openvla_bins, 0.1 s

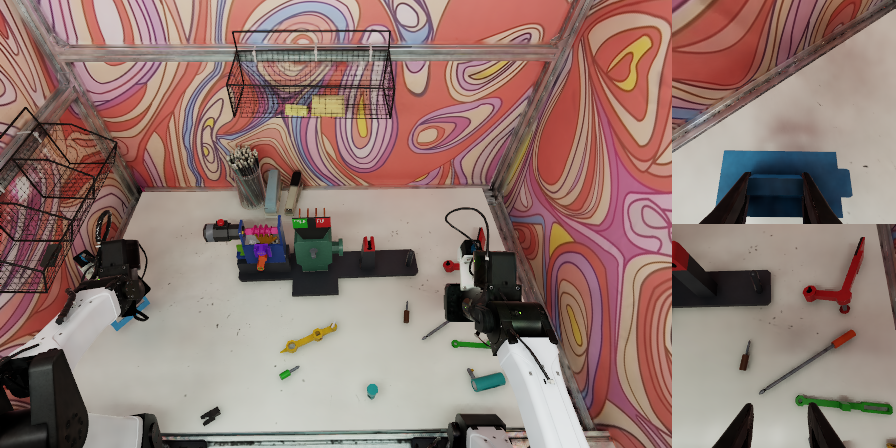R 251 149 783, -1 4 100, 100 0 1, 39. L -500 167 871, -57 21 80, 57 -60 56, 36. Camera 880, 0 -64 -77

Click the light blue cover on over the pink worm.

128 128 128 128 128 128 105 144 116 126 126 136 139 64
